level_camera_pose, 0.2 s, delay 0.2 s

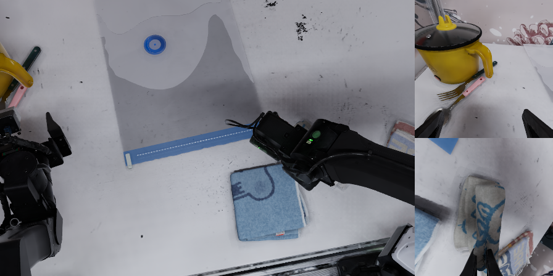R 209 972 323, 27 88 38, 60 -46 65, 8. L -342 944 367, -31 31 90, 94 -2 33, 91. Camera 1046, 0 94 34, 100 0 0
R552743331527588538560454565008 L415736342469531590594498533091

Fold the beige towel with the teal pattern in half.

R551747332540574554556434550000
